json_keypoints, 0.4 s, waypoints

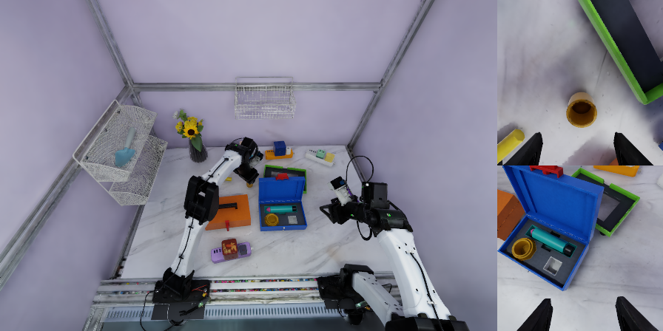R 241 -247 193, 59 40 -70, 51 -86 -7, 60. L 464 53 75, 20 -18 -96, -70 -71 -1, 65. Camera -128 63 874, 64 -1 -77, -2 -100 0
{"right": {"points": [170.8, -295.1, 276.9, 220.9, -212.4, 195.4, 261.6, -281.3, 189.8]}, "left": {"points": [440.9, 74.1, 190.4, 434.4, 22.2, 74.3, 494.5, 82.9, 75.2]}}

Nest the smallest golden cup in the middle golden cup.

{"right": {"points": [170.7, -295.1, 276.9, 220.5, -212.0, 195.4, 261.7, -281.7, 189.8]}, "left": {"points": [446.6, 68.1, 156.3, 438.3, 16.2, 40.1, 499.1, 77.4, 40.5]}}
